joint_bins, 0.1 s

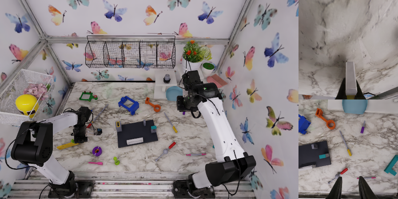R joints 12 85 100 -80 5 11, 310 -251 297, 42 2 -91, 1 -100 -1, 26. L joints -5 98 54 -52 -14 65, 247 323 36, -7 25 -97, -95 -32 -1, 10. Camera -125 -75 881, 63 -1 -77, 0 -100 1

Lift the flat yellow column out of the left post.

128 128 128 128 128 128 67 128 128 128 128 128 128 0
